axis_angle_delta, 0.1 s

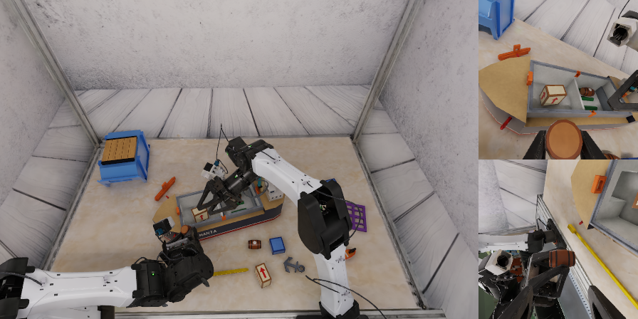R 273 38 194, -42 76 -49, 24 -43 -87, 58. L 219 92 150, 94 -3 -35, 12 -91 41, 30. Camera -136 -49 865, 66 -1 -75, -2 -100 -1

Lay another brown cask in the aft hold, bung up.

right position: -0.5 0.2 -0.9; rotation: 0.70 0.58 0.42 3.4; gripper: 5.7
left position: 0.0 -0.5 -0.2; rotation: -0.42 -0.83 -0.36 1.2; gripper: 1.9
